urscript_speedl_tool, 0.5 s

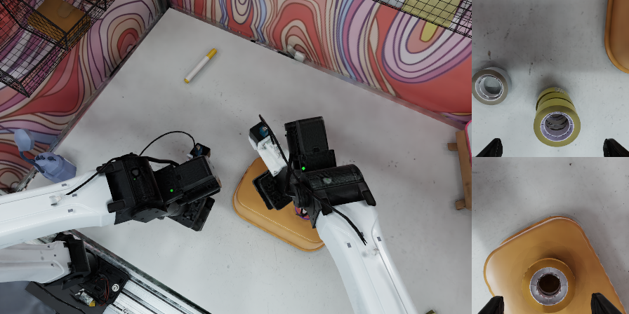R 70 608 194, -25 90 35, 82 1 58, 66. L -110 642 152, 10 98 19, 89 0 -45, 75. Camera 742, -1 93 37, 100 1 0

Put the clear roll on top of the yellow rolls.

speedl(in_tool([0.000, 0.000, 0.000, 0.00, 0.00, 0.00]), a=5) # right
rq_move(70) # right
speedl(in_tool([0.043, -0.122, 0.048, -0.07, -0.03, 0.39]), a=5) # left
rq_move(46) # left
